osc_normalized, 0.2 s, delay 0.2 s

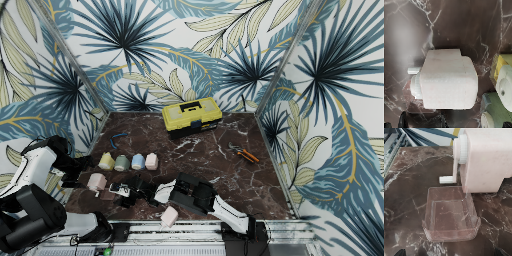R 155 289 26, 4 92 -39, 100 -4 0, 76. L 208 411 126, 0 -10 -99, 100 -2 0, 92. Camera -42 -63 801, 62 -2 -78, -1 -100 1

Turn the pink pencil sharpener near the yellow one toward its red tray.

[0.000, 0.000, 0.000, 0.000, 0.000, 0.000, -0.65, 0.003, -0.001, -0.004, 0.000, 0.000, 0.000, -1.00]
